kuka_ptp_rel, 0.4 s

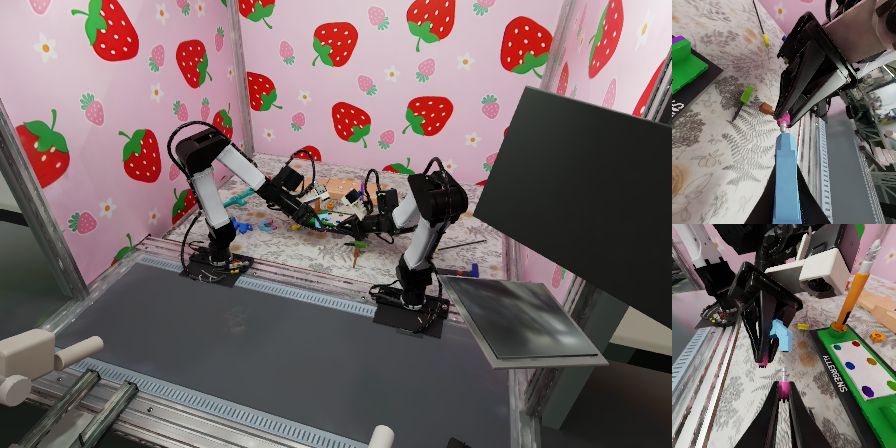R joints 37 73 15 28 -44 -17, 168 -40 99, 10 93 -36, 99 -14 -8, 12. L joints -38 81 28 7 53 -7, 149 21 92, -16 -89 -43, -72 -19 66, 12. Camera -871 -350 872, 78 25 -58, 30 -95 0

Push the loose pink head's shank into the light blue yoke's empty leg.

R: PTP_REL {A1 -0.02, A2 -0.13, A3 0.18, A4 -0.46, A5 0.06, A6 -0.10}
R: GRIP(0.0)
L: GRIP(0.0)
